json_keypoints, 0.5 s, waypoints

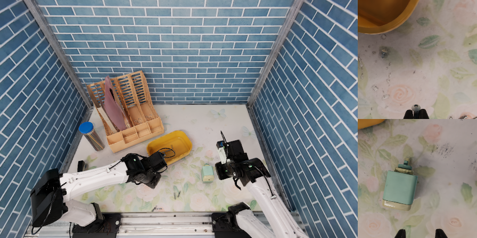R 189 -251 170, 40 11 -91, 27 -96 0, 30. L 169 67 99, 21 -12 -97, -51 -86 0, 4. Camera -122 -51 901, 63 -1 -77, -1 -100 1
{"right": {"points": [141.0, -263.9, 279.6, 182.1, -226.9, 170.2, 195.5, -274.9, 170.4]}, "left": {"points": [143.3, 81.0, 215.4, 162.7, 56.4, 99.0, 174.7, 76.9, 99.1]}}

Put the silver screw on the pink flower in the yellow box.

{"right": {"points": [141.0, -264.1, 279.6, 182.1, -227.3, 170.2, 195.5, -275.0, 170.4]}, "left": {"points": [258.6, 55.4, 220.4, 276.6, 30.3, 104.0, 288.4, 46.8, 104.0]}}
